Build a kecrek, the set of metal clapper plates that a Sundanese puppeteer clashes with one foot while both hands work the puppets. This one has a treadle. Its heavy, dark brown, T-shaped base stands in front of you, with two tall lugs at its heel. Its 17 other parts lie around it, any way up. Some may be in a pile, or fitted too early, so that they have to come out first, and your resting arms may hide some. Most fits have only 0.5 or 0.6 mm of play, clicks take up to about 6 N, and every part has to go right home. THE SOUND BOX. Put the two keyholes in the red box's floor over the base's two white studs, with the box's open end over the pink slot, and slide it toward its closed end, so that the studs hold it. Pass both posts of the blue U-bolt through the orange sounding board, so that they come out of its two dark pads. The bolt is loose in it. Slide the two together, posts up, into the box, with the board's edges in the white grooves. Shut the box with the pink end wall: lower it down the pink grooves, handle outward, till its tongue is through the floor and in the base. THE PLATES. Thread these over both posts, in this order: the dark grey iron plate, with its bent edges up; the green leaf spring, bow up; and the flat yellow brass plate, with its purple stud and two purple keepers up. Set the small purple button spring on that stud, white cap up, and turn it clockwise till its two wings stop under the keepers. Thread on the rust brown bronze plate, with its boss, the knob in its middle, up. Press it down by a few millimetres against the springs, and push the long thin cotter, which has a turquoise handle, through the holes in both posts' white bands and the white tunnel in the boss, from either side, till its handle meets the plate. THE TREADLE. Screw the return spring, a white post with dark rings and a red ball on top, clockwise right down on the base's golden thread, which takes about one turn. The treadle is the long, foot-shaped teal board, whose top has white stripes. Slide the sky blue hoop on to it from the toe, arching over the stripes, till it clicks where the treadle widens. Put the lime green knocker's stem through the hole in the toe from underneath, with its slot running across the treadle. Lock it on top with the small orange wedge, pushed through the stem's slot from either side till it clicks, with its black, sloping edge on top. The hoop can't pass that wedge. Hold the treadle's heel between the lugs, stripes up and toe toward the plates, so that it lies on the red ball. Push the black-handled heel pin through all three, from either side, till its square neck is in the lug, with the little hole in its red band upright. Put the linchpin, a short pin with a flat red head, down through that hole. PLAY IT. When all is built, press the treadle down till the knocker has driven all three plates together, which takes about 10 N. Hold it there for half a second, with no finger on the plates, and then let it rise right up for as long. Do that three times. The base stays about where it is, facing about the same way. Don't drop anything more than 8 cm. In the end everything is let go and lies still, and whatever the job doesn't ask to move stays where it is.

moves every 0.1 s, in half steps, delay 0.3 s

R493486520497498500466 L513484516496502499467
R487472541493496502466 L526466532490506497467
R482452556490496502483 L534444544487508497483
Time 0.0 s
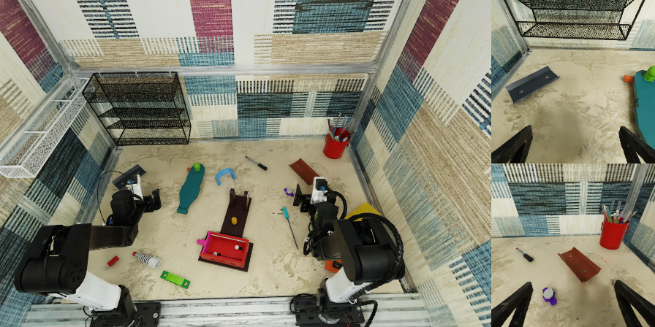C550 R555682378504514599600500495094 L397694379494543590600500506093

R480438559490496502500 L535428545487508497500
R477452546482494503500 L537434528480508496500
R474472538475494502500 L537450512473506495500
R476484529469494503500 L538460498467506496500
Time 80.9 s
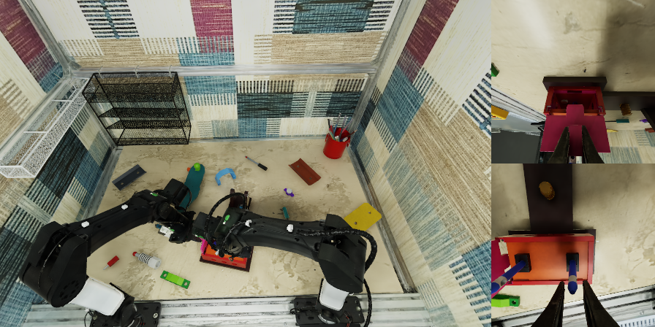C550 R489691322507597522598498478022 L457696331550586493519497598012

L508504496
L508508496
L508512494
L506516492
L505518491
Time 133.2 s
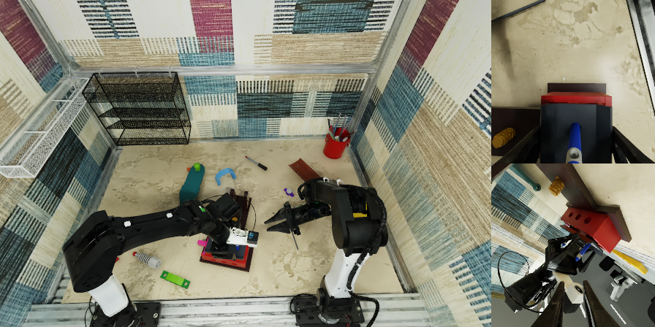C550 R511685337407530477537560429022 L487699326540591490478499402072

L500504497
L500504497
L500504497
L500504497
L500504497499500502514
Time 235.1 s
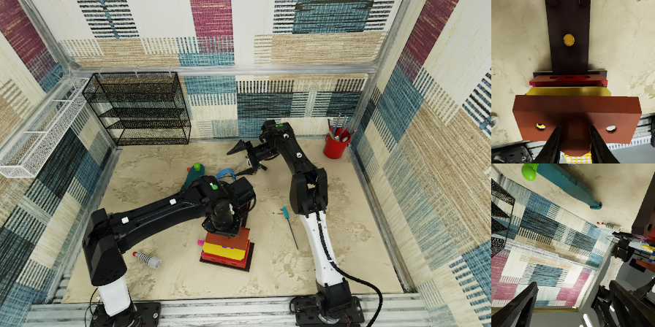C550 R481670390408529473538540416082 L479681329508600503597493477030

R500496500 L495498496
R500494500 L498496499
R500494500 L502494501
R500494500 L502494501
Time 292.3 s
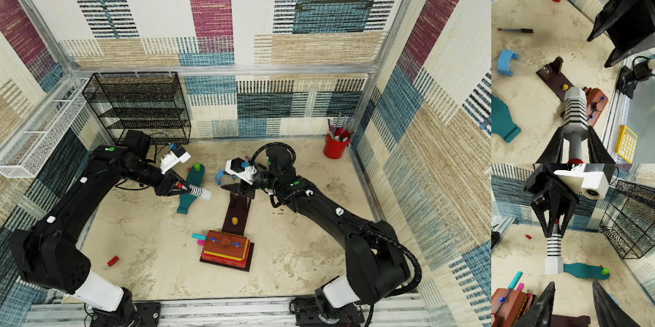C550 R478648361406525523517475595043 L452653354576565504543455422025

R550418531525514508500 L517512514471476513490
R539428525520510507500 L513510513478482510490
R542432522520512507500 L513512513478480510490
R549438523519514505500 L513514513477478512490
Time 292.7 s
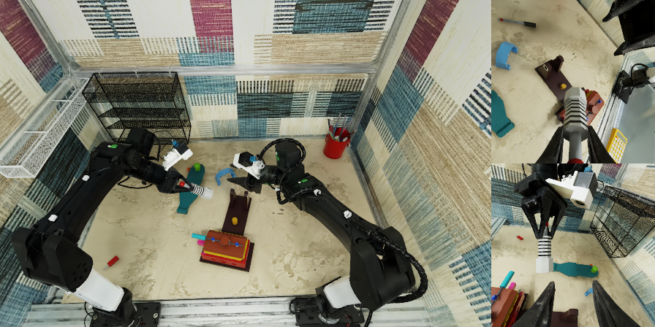C550 R483642365407522530523471593043 L454652355574567503549449429025

R561430530522518505500 L517514514474476512490
R548440524520514504500 L514512514481482510490
R549436520520514504500 L511514515480480512490
R554436519520516504500 L511516515478478513490
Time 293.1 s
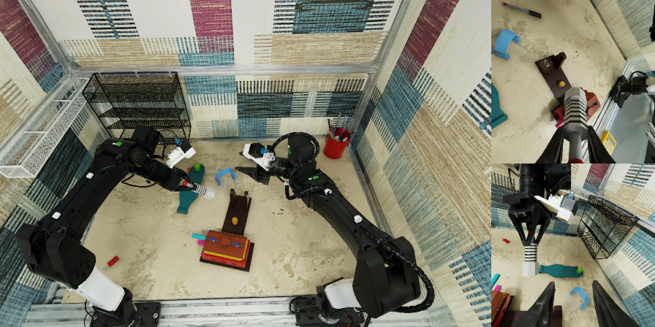C550 R489635368409517537530466589043 L455653355572570503556445438026

R567428522523520504500 L517516514476474514490
R553438518522516502500 L513516513483480512490
R549434510522516502500 L511516512481478513490
R553432508523518504500 L513516513478476513490
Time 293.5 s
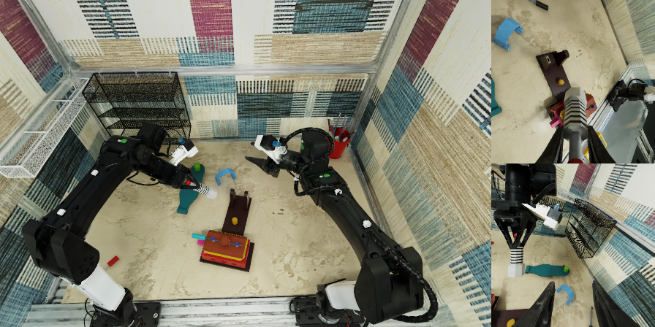C550 R499627373413512548540460582043 L458653356568573502564441450026

R565422510526522503500 L517518514477474515490
R553432508522518502500 L513518513483480512490
R550426503523516501500 L511520512481478513490
R552426499523518501500 L513520513481476513490
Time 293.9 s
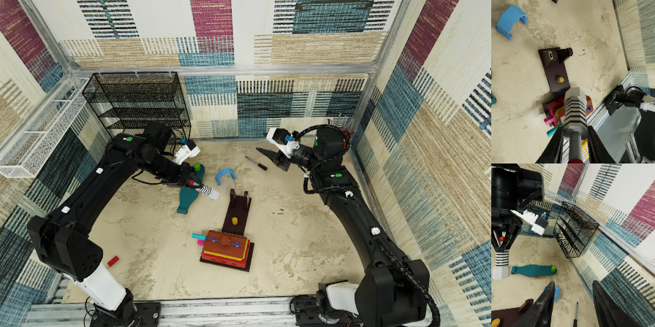C550 R507619375417507556547454575043 L459653356565576502571440462026

R564420498524522502500 L517520514480472515490
R549436497520518501500 L513520513484478513490
R528454497514512502500 L513524513482472516490
R512474502507506501500 L517526514476466519490
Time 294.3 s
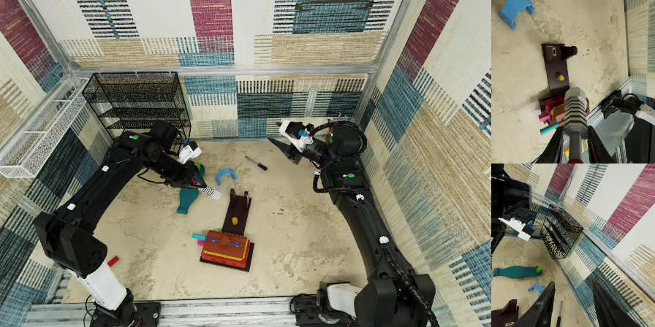C550 R514611375422501562553449568043 L461654356562578501575440473026

R509486505504504501500 L523530514472460521490
R508486506 L525532513471456523490
R508486506 L522536511471454525490
R506488505 L521536509471452525490
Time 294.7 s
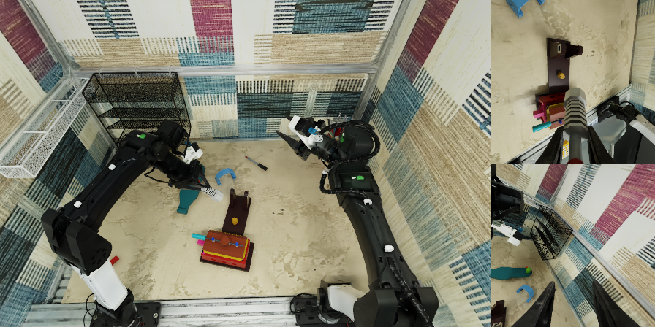C550 R520605374426496567557444560043 L464656356558582500581443489026

R505492504 L521538509473450527490
R503498505 L519540508474448528490
R503502505 L519542508476446529490
R502502504 L518544507477446530490
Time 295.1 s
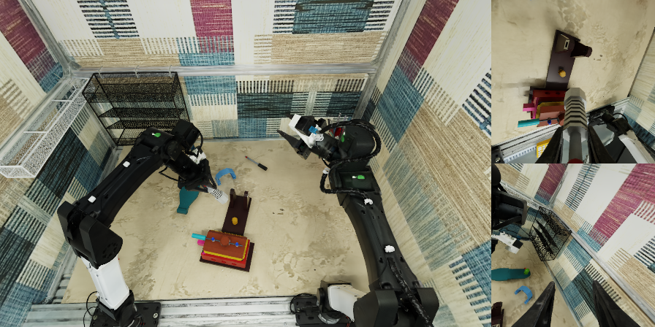C550 R520603374426495567557444559043 L468658356551586499586449509026

R502504504 L516546508479446532490
R500504503 L515546507480446530490
L516548506482444531490
L516550503483444533490
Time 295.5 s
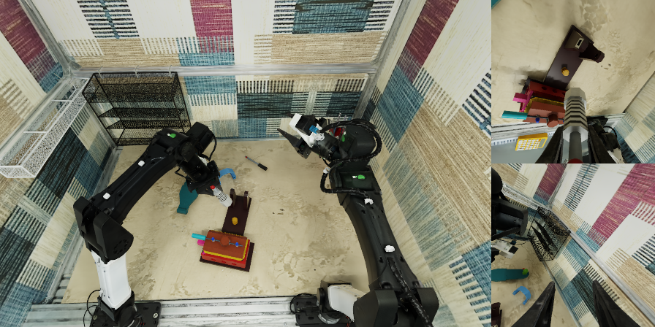C550 R521602375427495568558443558043 L473662356541591499585462537026

L516552503487444534490
L514554502487444534490
L513556500489444535490
L513558500492444535490
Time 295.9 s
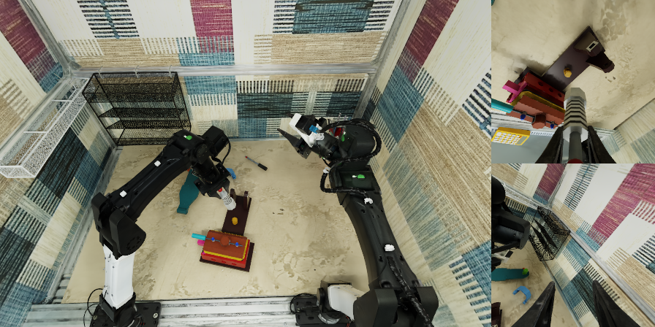C550 R521603375427495568558443559043 L478667356531595499577475559026

L511564499495444537490
L508566496496448536490
L503554500498458530490
L495550503501468524490
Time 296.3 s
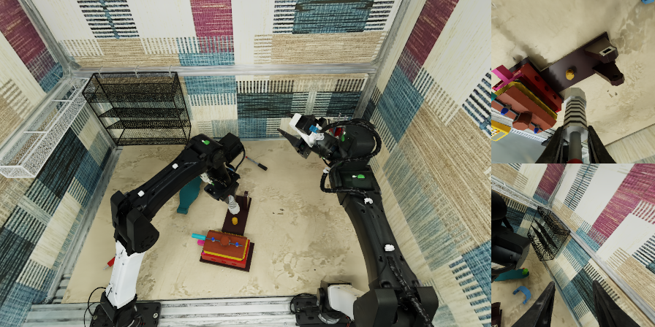C550 R521603375427495568558443559043 L482672355522598500565486575026

L491544505503476521490
L491544505503482518490
L492548504502488517490
L495544503502490517490
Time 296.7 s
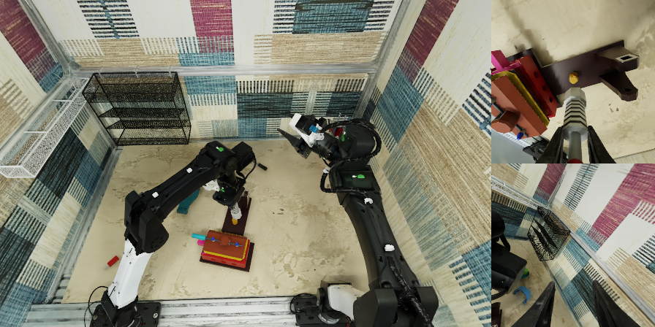C550 R521603375427495568558443559043 L485679354511599501549494587026

L495542503503492515490
L496544502503494515490
L494548501502494517490
L493538502501494514490
